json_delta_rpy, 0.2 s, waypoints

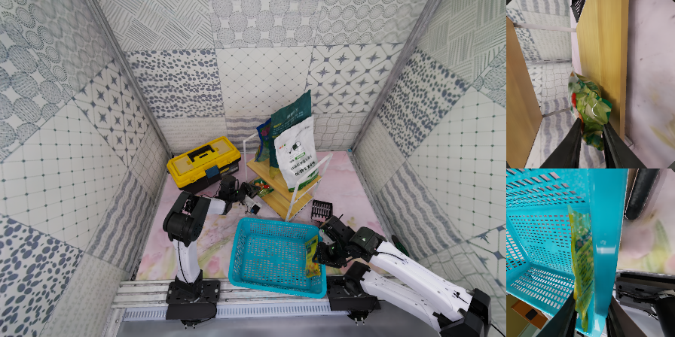R 77 -180 97, -3 35 -94, -17 -93 -34, 31. L 411 42 84, 45 -81 -38, -17 34 -93, 29. Camera -107 66 894, 63 -1 -78, -3 -100 -1

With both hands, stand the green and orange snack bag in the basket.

{"right": {"position": {"x": 1.2, "y": 14.8, "z": -5.1}, "rotation": {"roll": 0.0, "pitch": 0.9, "yaw": 1.4}, "grip": 0.20}, "left": {"position": {"x": 1.6, "y": 2.7, "z": 6.5}, "rotation": {"roll": -0.9, "pitch": -0.2, "yaw": 0.0}, "grip": 0.00}}
